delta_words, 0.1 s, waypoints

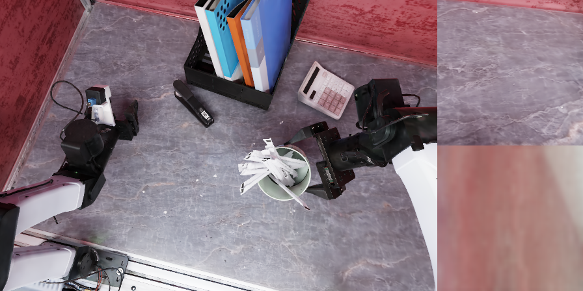R 172 564 129, -57 82 -2, 33 20 -92, 96. L -243 654 310, 15 34 93, 99 -7 -13, 71. Camera 745, 1 96 29, 100 -1 0

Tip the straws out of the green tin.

R right 60 up 5 near 5 tipaway 7 ccw 9 tipright 10 close 21 L right 1 up 2 close 1
